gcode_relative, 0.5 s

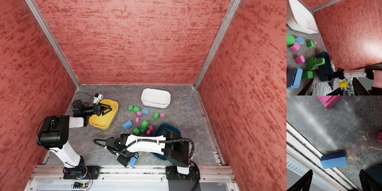R 80 14 75, 1 -5 -100, 81 -58 3, 81. L 347 162 199, 18 -98 -1, -31 -7 95, 61. Camera -114 -64 906, 63 0 -78, 0 -100 0

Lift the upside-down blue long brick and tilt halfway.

T1 G91 G1 X-5.8 Y-10.2 Z-7.9 A-0.1 B0.2 C5.7 S82.1
T2 G91 G1 X0.0 Y0.0 Z0.0 A0.0 B0.0 C0.0 S61.5
